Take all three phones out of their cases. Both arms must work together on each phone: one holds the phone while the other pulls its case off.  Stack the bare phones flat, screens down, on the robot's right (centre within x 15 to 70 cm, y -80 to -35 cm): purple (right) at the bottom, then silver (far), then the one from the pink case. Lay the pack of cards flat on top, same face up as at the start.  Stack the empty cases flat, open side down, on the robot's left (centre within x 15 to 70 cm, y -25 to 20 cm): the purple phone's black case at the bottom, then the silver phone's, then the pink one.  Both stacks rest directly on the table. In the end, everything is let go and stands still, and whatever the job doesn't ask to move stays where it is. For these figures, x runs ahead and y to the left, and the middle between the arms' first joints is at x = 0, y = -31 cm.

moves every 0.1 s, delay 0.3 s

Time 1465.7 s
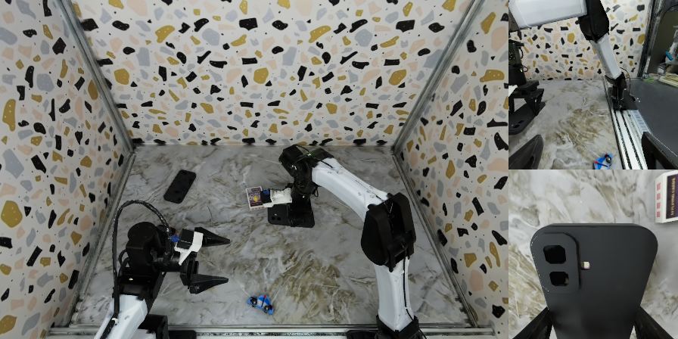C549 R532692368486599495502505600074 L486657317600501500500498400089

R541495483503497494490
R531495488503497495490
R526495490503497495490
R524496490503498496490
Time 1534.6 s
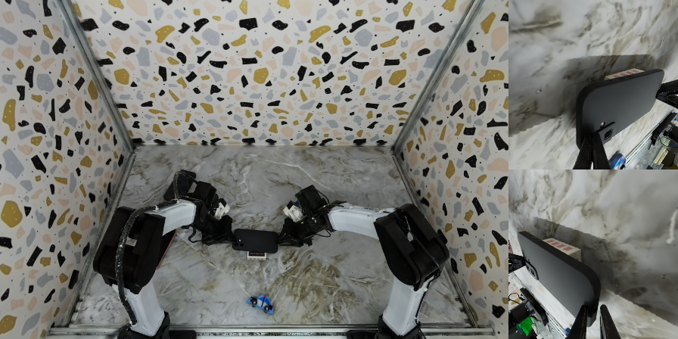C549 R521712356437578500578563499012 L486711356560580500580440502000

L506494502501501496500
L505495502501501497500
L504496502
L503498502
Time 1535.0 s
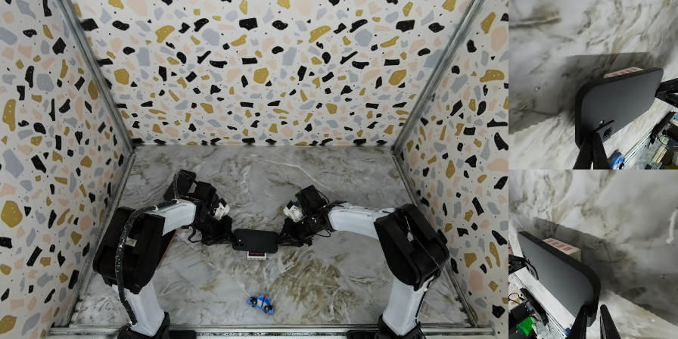C549 R521712356438578500578562499012 L486710355560580499580440502000

L502499501
hold
hold
hold
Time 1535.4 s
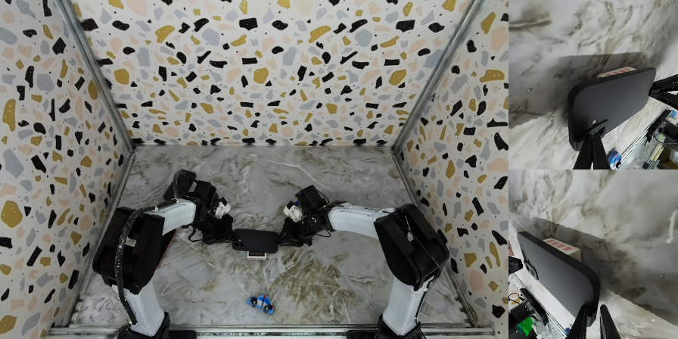C549 R521712356438578500578562499012 L487709356562578499578438501000

R499499500500500500528
R499499500500500500528
R499499500500500500516
hold
hold
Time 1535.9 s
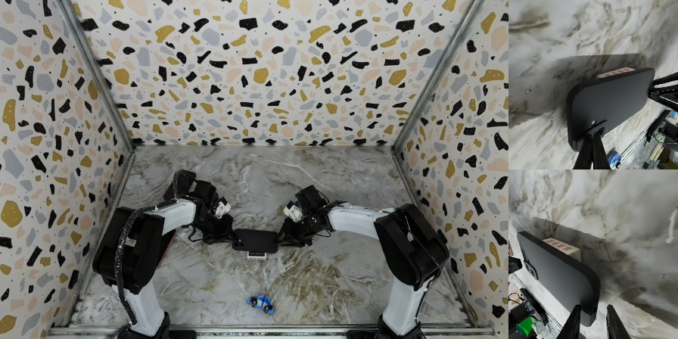C549 R521712356438578499578562499031 L487709356562578499578438501000

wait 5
R501496501 L495498500500500502540
R504494501 L491495500500500504540
R506491501 L487493500500500506525
R507487502 L484492498500500508500
R506484504503499499500 L485496497499500507500
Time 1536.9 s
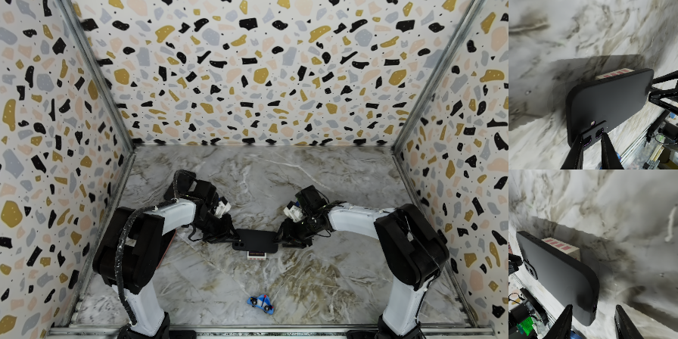C549 R521712356438578499578562498039 L487708356562578500578438501026

R504480505504499498500 L488501495498500506500
R501477507505499497500 L491504494498500504500
R501477508505499496500 L493504495498500504500
R500481507505499497500 L493504496499501503500
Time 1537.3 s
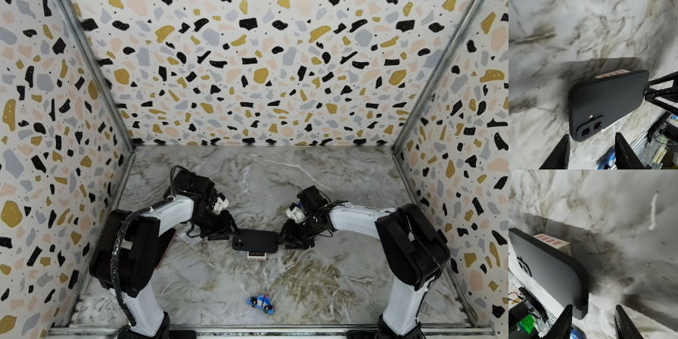C549 R523712354440580497580560496039 L485705358560580501580440500039

R501486505505499498500 L494504496499501503500
R501488504504499499500 L495503497
R499488505505499500500 L497502497
R498487505505499501500 L498501498
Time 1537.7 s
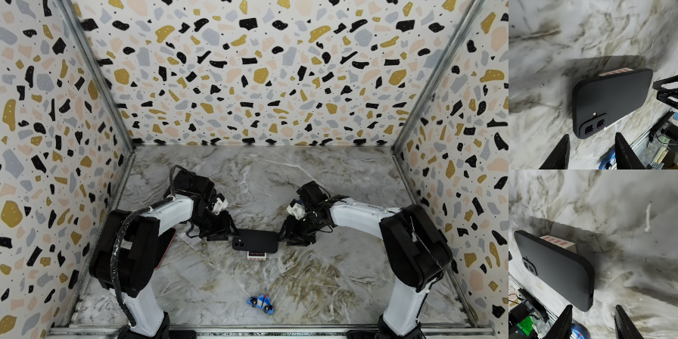C549 R524709356443582497582557496039 L484706357558581501581442501039

R497487506505499501500
R497488505505498501500
R497492504504499501500
R499497501
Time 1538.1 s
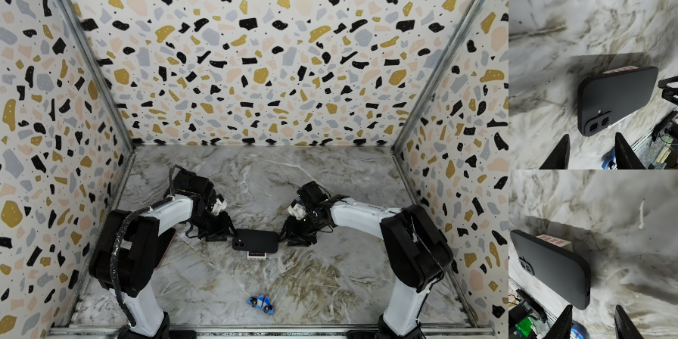C549 R525709355444583498583556496039 L483706356557582500582443500039

hold
hold
hold
R498503500499502500500 L500503502499501500500
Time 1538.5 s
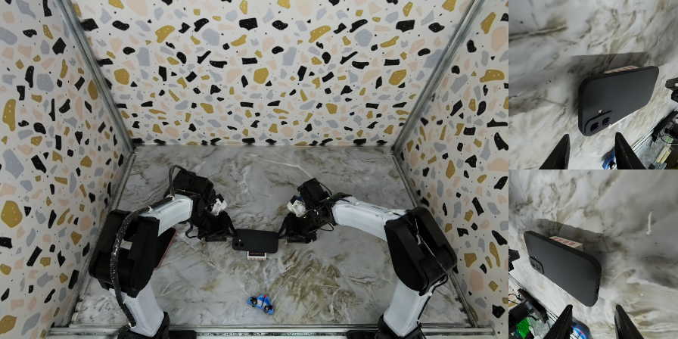C549 R524706357443582500582557499039 L483706356557582500582443500039

R496505500499504501500 L500505504499503500500
R496506500499505501500 L500506506499504500500
R496507500499507501500 L500508508499505500500
R497509499498508500500 L500511507498505501500
R496509499498508500500 L500512506498505501500
R497506500498506501500 L501510504498504500500
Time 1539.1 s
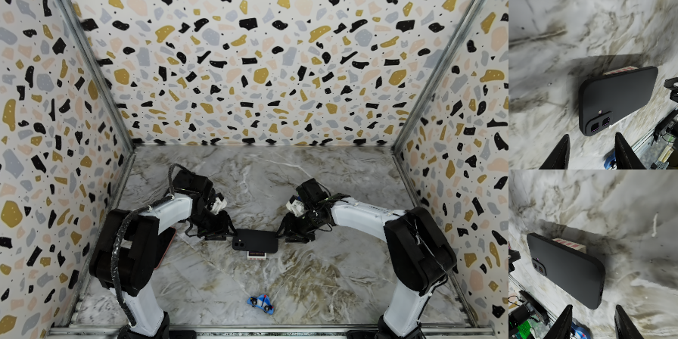C549 R523706357442582502582558498039 L483706357556583500583444498039

R499505501498505501500 L501508502498503500500
R501505500498504500500 L501506501
R502506499498503500500 L501506501
R502506499 L501506501
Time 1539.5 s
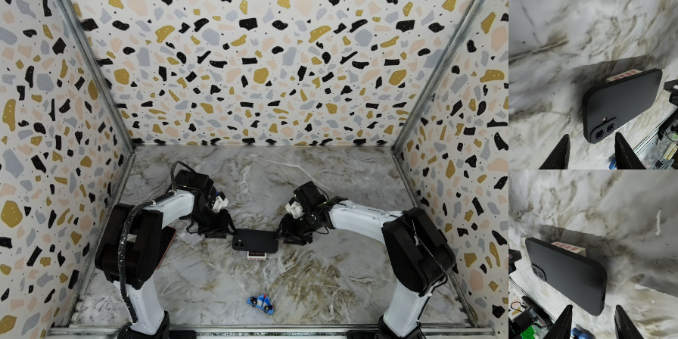C549 R521707357442582504581558493039 L483707359556583498583444494039

R502506498 L501506501
R502505498 L501505500
R502504499 L502502500
R501502500
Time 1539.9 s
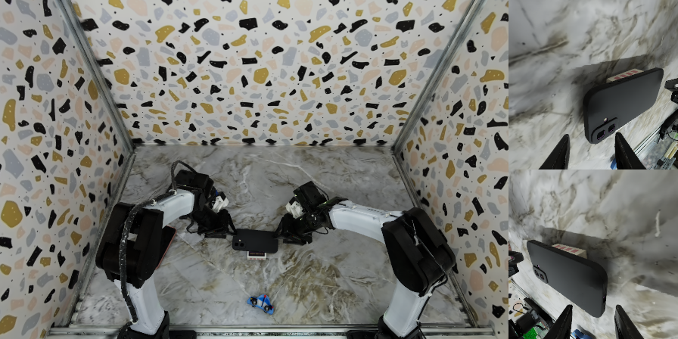C549 R521707357442581505581558492039 L483708359556583497583444494039

hold
hold
hold
hold
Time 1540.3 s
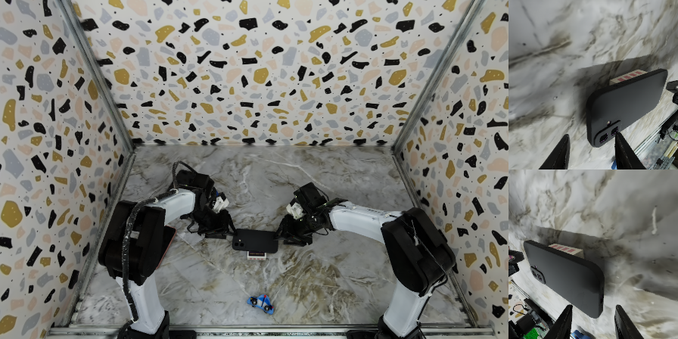C549 R522708357442582504581558490039 L483709359555583496583445494039

R499504499 L503503499
R497506500 L505505500
R496508500 L507507500
R495510501 L508508501
R495511499 L508507501
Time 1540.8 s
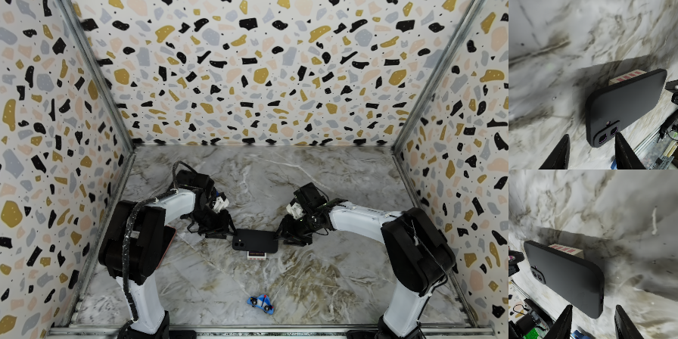C549 R522708357442581505581558490039 L483709359556583495583444494039

R496513499 L508507500
R496514499 L507508499
R497513500 L506508499
R498511499 L505507498
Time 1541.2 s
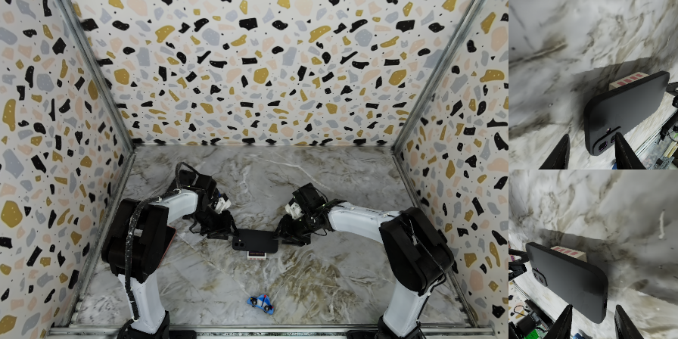C549 R520709357441581505580559491039 L484711360556583495583444494039

R499509499 L503507497
R499508499 L502505497
R499508499 L501505496
R500508499 L501505496
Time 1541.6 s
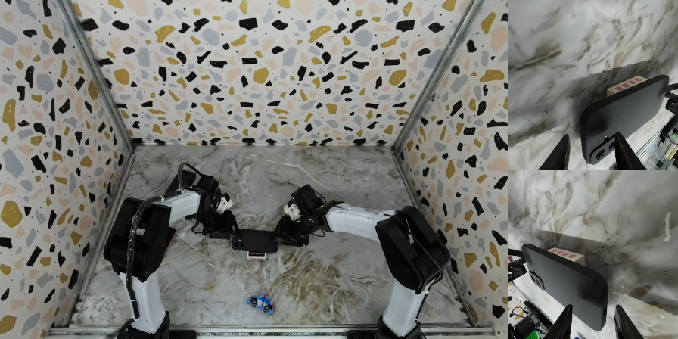C549 R519710357441581505580559491039 L486711360556583496582444494039

R500506499 L501505496
R500503499 L501505496
L500504496
L499502498
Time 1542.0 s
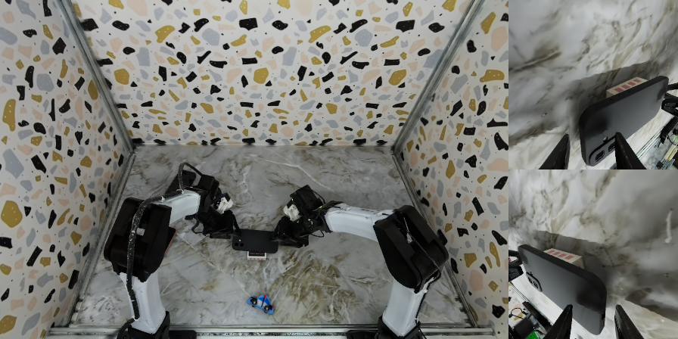C549 R519712357442581505581558490039 L486712361556583496582444494039

hold
hold
hold
R498501500 L500502499
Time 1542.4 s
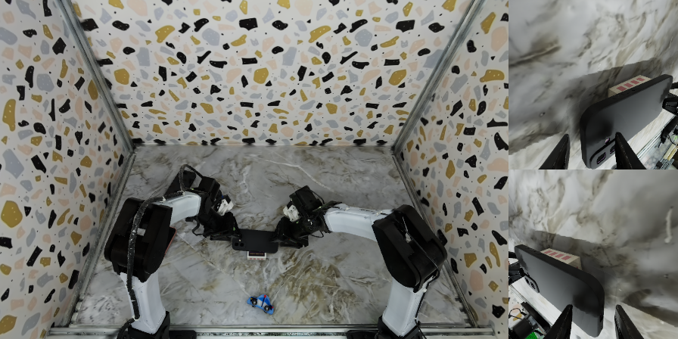C549 R519712357442582504581558490039 L486713359556583495582444495039

R497502500 L502503499
R497502500 L502503499
R498501501 L502502500
hold
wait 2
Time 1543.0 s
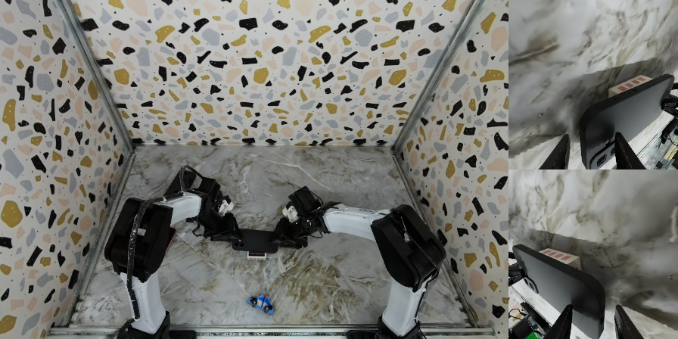C549 R519713357443582504581558490039 L487713359556583495582444495039

hold
R499499501501500500495 L499501500500500501495
R499499501501500500495 L499501500500500501495
R499499501501500500495 L499501500500500501495
R500499500500500500495 L499501500500500501495
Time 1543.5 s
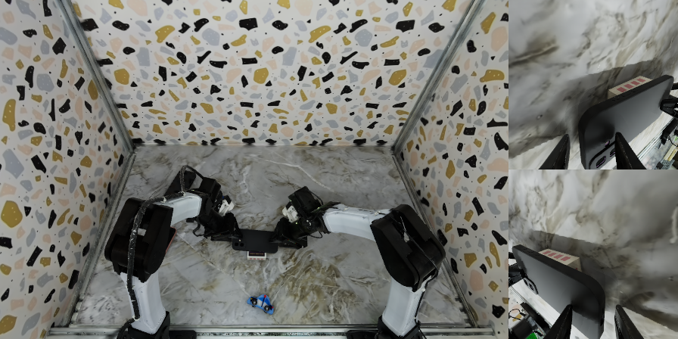C549 R519713357443582504581558490039 L487713359556583496582444495038

R500499500500500500495 L499501500500500500495
R500499500500500500495 L499500500500500500495
R500499500500500500495 L499500500500500500495
R500499500500500500495 L499500500500500500495
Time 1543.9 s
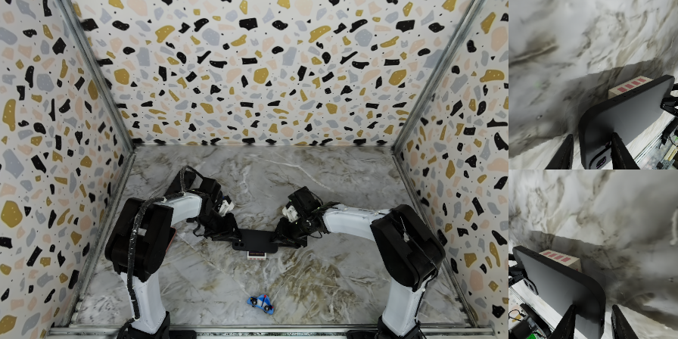C549 R519713357443582505581558490032 L487713359556583496582444494031

R500500500500500500495 L499500500500500500495
R501500500500500500495 L499500500500500501495
R501500499500500500495 L498501500500500501495
R501500499500500500495 L498501500500500501495
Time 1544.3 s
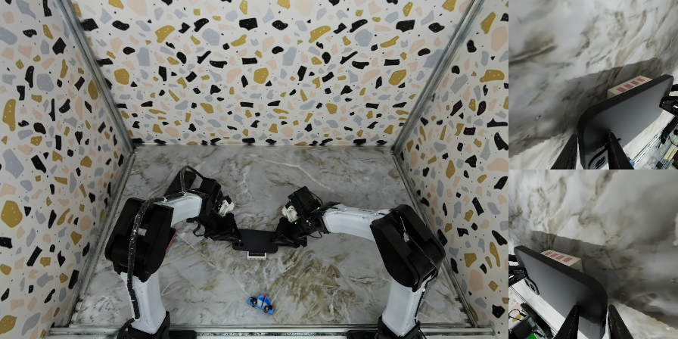C549 R518713357442581505581558491026 L487713359557582495582443494025

R501500499500500500495 L499500500500500501495
R501500499500500500509 L499501500500500501509
hold
hold
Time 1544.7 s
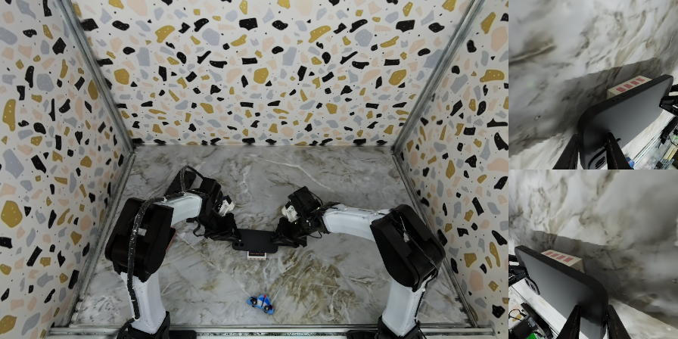C549 R518713357442581505581558491024 L487713359557582495582443494023

hold
R501500499500500500490 L499500500500500501490
hold
R501500499500500500478 L499500500500499501478
R501501499499500500479 L500500500500499501479
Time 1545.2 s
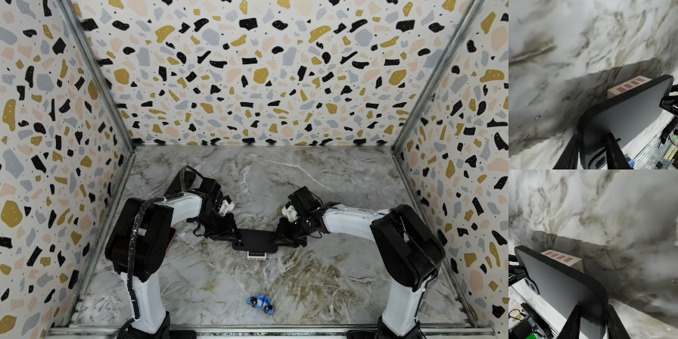C549 R518713357442581505581558491024 L487713359557582495582443494023

R500502500499500500481 L501501500499500501481
R500501500499500500482 L501501500499500500482
R500501500499501500482 L501501500499500500482
hold
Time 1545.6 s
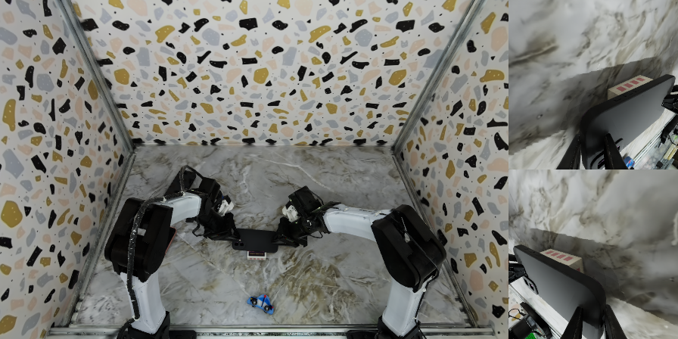C549 R519712357442581505581558491019 L487713359557582495582443494019

hold
hold
hold
hold
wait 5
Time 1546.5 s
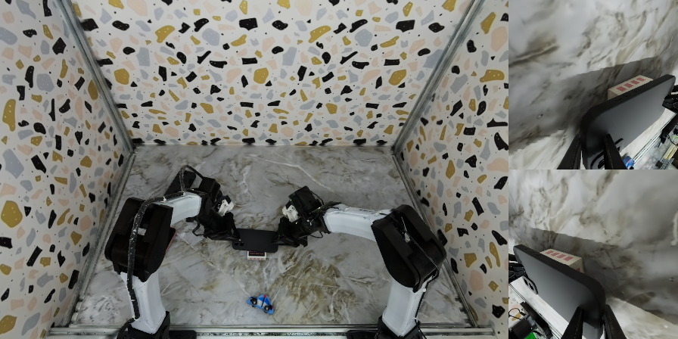C549 R519712357442581505581558491019 L487713359556582495582443495018

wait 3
R499501499499500498490 L501501500501500502490
R499501500499500497490 L501501500501500503490
R499501500499500495490 L501500500501500504490
R499500500499500494490 L501500500501500506490
R499500500499500494490 L501500500501500505490
R499501499499500495490 L501500500501500505490
R499501499500500496490 L501500500501500504490
R498501499500500496490 L501500499501500504490
R498501499500500496490 L501500500501500503490
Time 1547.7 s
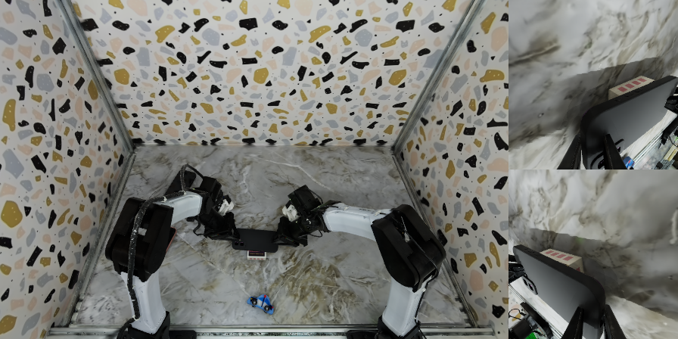C549 R519712357443582504582557491018 L487713359555583495583445495018

R499501500500500496490 L501500499501500503490
R499502500 L502500499501500503490
R499503500
R499503500
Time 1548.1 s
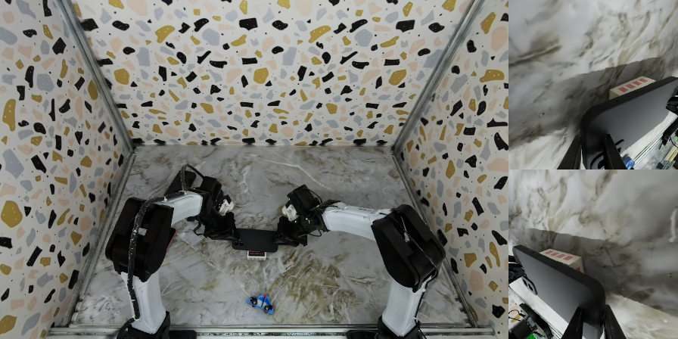C549 R519712357444583504583556490019 L487713359554584495584446495018

R499503500
R499503500
R499503500
R499503500
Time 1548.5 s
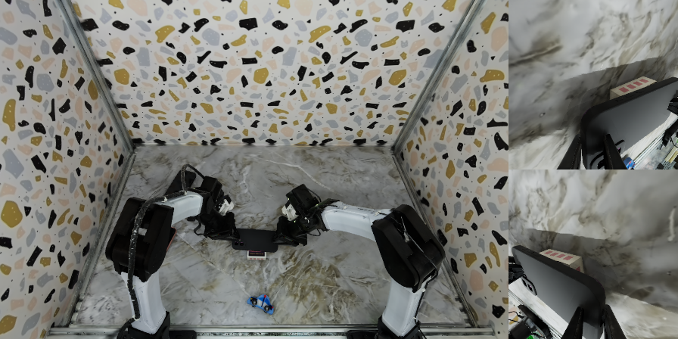C549 R519711357446584504583554490019 L487713359554584495584446495018

R499502500500499499490 L502499499501500503490
R499502500500499497490 L502499499501500504490
R498502500500499496490 L502499499502500506490
R498501500500499495490 L502499499502501507490
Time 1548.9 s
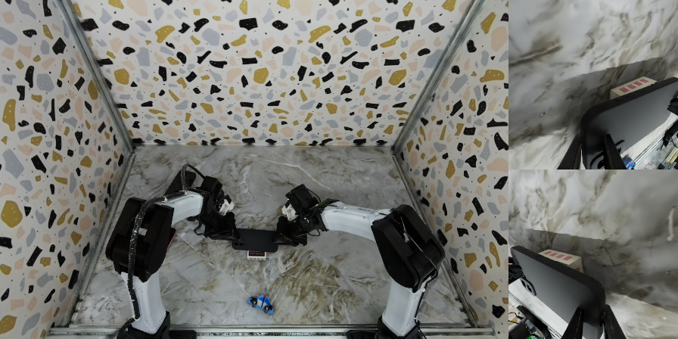C549 R519712357447584504584554490018 L487713359553585495584447495018

R498501500500499497490 L502499499502501506490
R498502500 L502499500502501504490
R498502500 L502499499502501502490
R498501500 L502499499
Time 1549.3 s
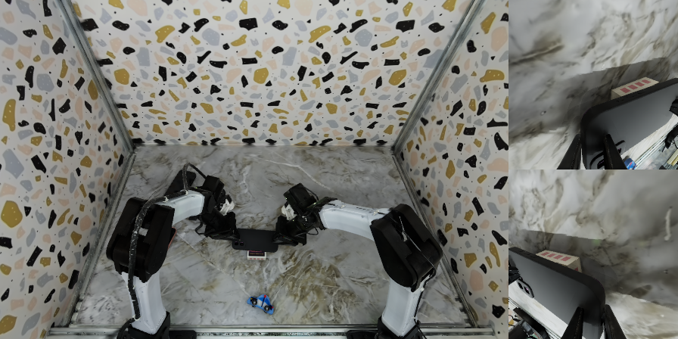C549 R519712357450587504586550489019 L486713359550586495586450496018

R498501500 L502499499
R498501500 L502499499
R498501500 L502500499
R498501500 L502499499
R498501500 L502499499
R498501500 L502499499
R498501499 L502499499
R498501499 L502499499
R498501500 L502499499
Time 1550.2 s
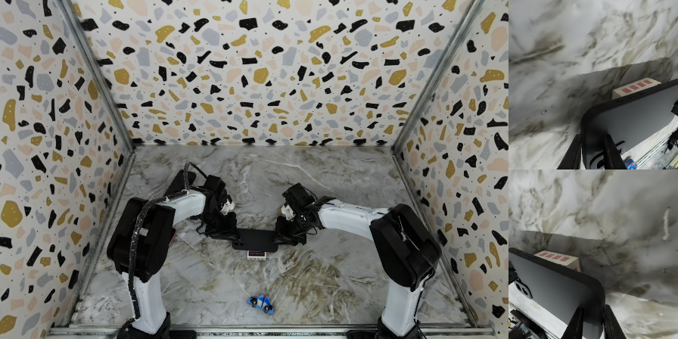C549 R519712357452587504587549490019 L486713359548587495587451496018

R498501500500499500490 L502499499502501503490
R498501499500499498490 L502499499502501504490
R497501500500499497490 L502499499502501505490
R497500500500499496490 L503499499502501506490
R497500499 L503499499502501505490
R497501500 L503499499502501503490
R497501500 L503499499
R498501500 L503499499
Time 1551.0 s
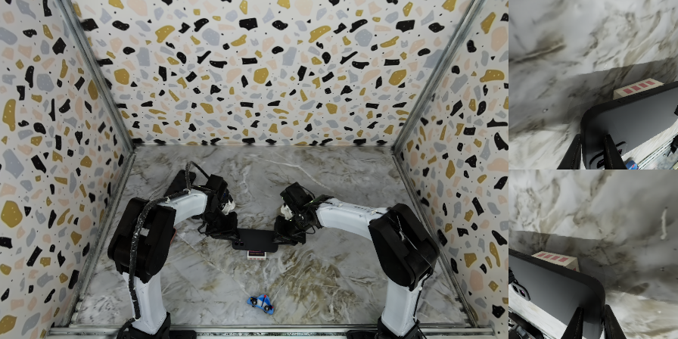C549 R519712357455589504589545490019 L486713359545589495589455496018

R497501500 L503499499
R497501500 L503499499
R497501499 L503499499
R497501499 L503499499
R497501499 L503499499
R497501499 L503499499
R497501500 L503499499
R497501499 L503499499
R497501500 L503499499
R497499500 L503497499
R497498500 L503496499
R497497500 L503494499
R497495500 L503493499
R498494500 L503492499
R498493500 L503490499
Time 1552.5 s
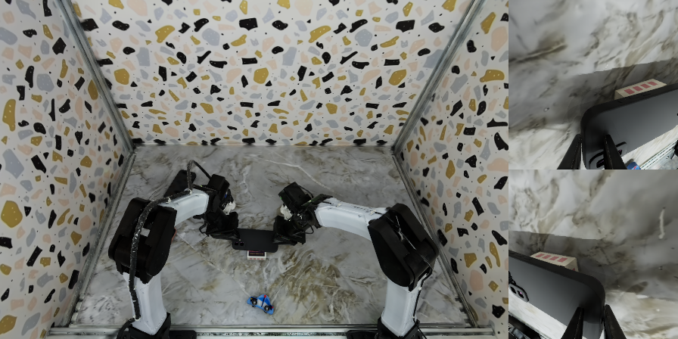C549 R519712357457590504590543490018 L486713359542590496590457495018

R498493500 L503490499
R498493500 L504490500
R498493500 L504490500
R498493500499499503490 L504490500
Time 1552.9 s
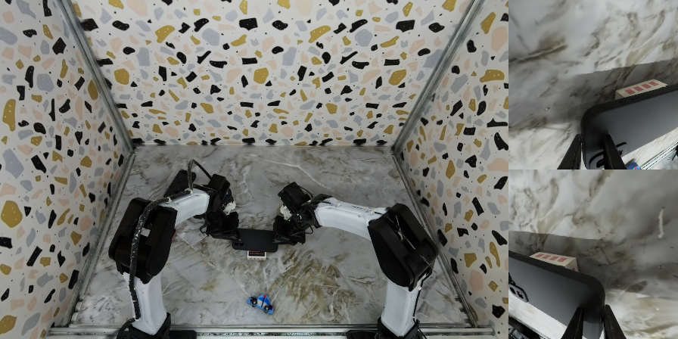C549 R519711357458591504590542490018 L486713359541591496591458495018

R498493500 L504491500501501497490
R498494500 L504490500501501497490
R497494500500499503490 L503491500502501498490
R497495501500499503490 L503491501
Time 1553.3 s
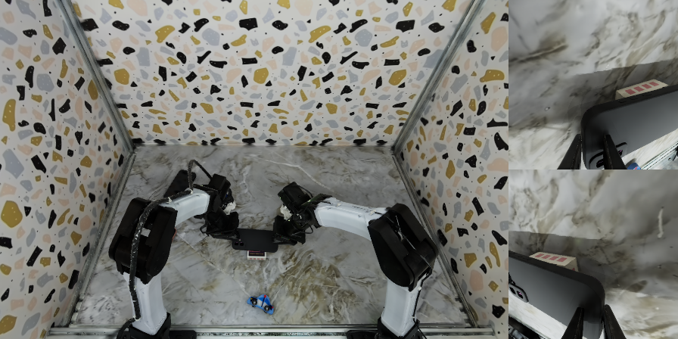C549 R519711357458591504590542490018 L486713359541591496591459495018

R497495501 L503492502502501498490
R497495503 L503492502502501498490
R498495504 L503493504503501497490
R498495505 L503493504503501497490
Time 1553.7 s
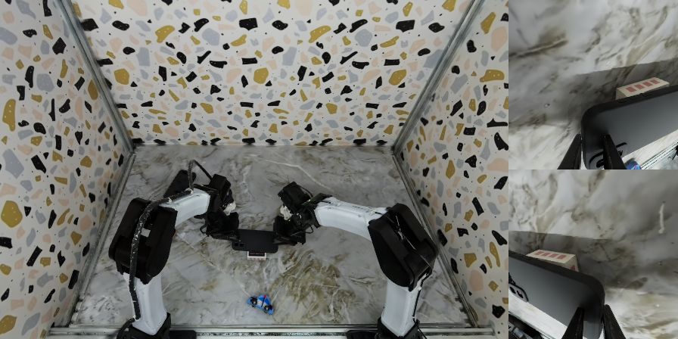C549 R519711356458591502590542489018 L486713359540591495591460496018

R498496504 L504494504503501497490
R497498503 L510494504502501494500
R498500502 L511495503501501493500
R498500502 L511495503501501493500
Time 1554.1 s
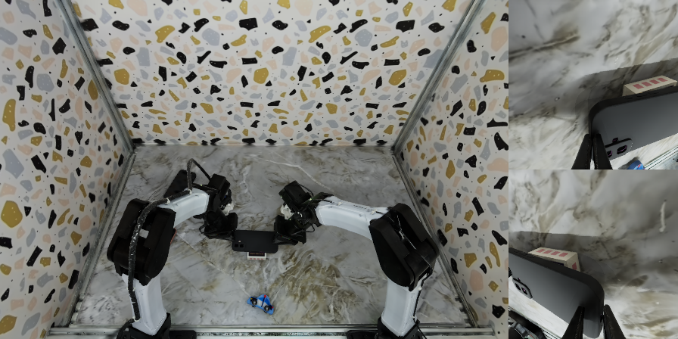C549 R519710356457590501590543490017 L484712358537593495593463496001

R498500502 L511495503501501493499
R498500502 L511495503501501494499
R498500501 L510495503501501494499
R498500501 L510495503501500494499
R498500501 L510495502501500494499
R498500500 L509495501500500494499
R497500500 L509496501500500494499
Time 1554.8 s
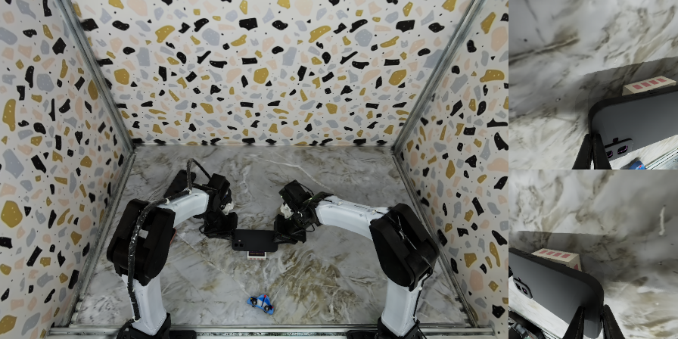C549 R519710357457590502590543490017 L484712359537593496593463495001

R497500500 L509496500500500494499
R497500500 L509496500500500495499
R497500499 L509496500500500495499
R497500499 L509496500500500495499
R497500499 L509496500500500495499
R497501499 L509496500500500495499
R497501499 L508496500499500495499
R496501499 L508496500499500495499
R496501499 L508496499499500495499
R496501499 L508496500499500495499
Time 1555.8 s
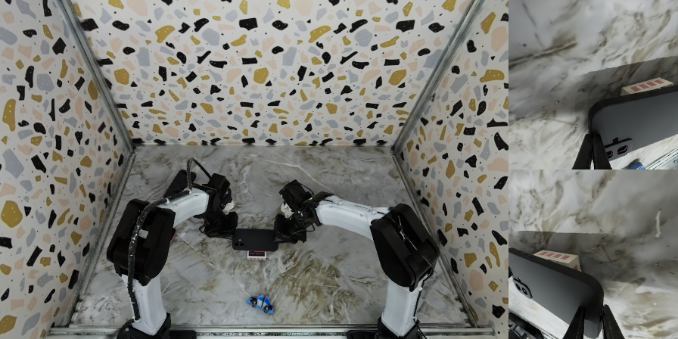C549 R519710357457590503590543490016 L484712359537593497593462494001

R496501499 L508496500499500495499
R496501499 L508496499499500495499
R496501499 L508496499499500495499
R496501499 L508496500499500495499
R496501499 L508496499499500495499
R496501499 L508496499499500495499
R496501499 L508496499499500495499
R496501499 L508496499499500495499
R496501499 L508496499499500495499
R496501499 L508496499499500495499
R496501499 L508496499499500495499
R496501498 L508496499499500495499
R496501498 L508496499499500495499
R496501498 L508496499499500495499
R496501498 L508496499499500495499
R496501498 L508496499499500495499
R496501498 L508496499499500495499
R496501498 L508496499499500495499
R496501498 L508496499499500495499
R496501498 L508496499499500495499
R496500499 L508496499499500495499
R496501498 L508496499499500495499
R496501498 L508496499499500495499
R496501498 L508496499499500495499
R496501498 L508496499499500495499
R496501498 L508496499499500495499
R496501498 L508496499499500495499
R496501498 L508496499499500495499
R496501498 L508496499499500495499
R496501498 L508496499499500495499
R496502498 L508498499499500495499
R496504498 L508499499499500495499
R496506498 L507501499499500495499
R496507498 L507503499499500495499
R496509498 L507504499499500495499
R496510497 L507506498499500495499
R495512497 L507507498498500496499
R495513496 L507508497498500496499
R495512496 L507507497498500496499
R495512496 L506507497498500496499
